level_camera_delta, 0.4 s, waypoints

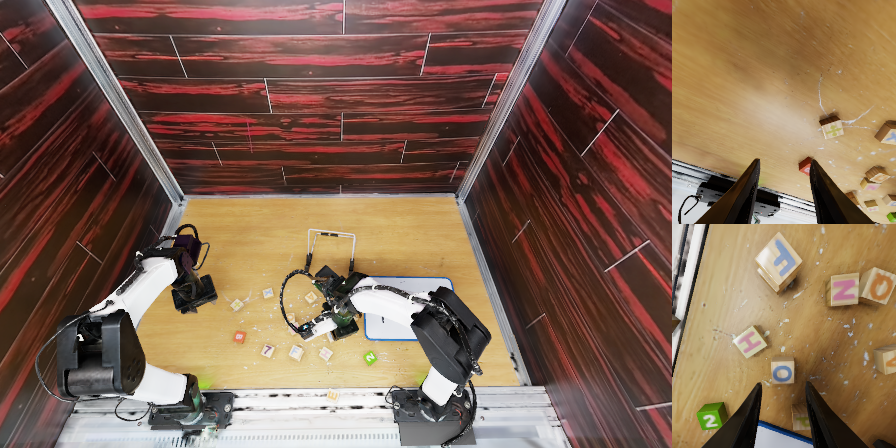R -7 858 285, -23 97 -9, -43 -1 91, 44. L -377 820 344, -1 100 -2, 87 2 49, 47. Camera 908, 0 79 61, 100 0 0

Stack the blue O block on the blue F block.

R499506495497501498501 L500500501500500500501
